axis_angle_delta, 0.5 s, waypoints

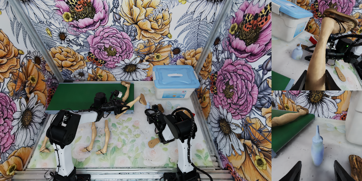R 427 -162 48, 92 33 -21, 34 -94 0, 57. L 395 -1 153, 13 -98 -13, -90 -17 41, 32. Camera -104 -49 901, 65 -1 -76, -1 -100 0

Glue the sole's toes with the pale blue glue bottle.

right position: 4.0 1.4 -0.6; rotation: -0.14 0.98 0.17 0.5; gripper: 5.8
left gripper: 0.0
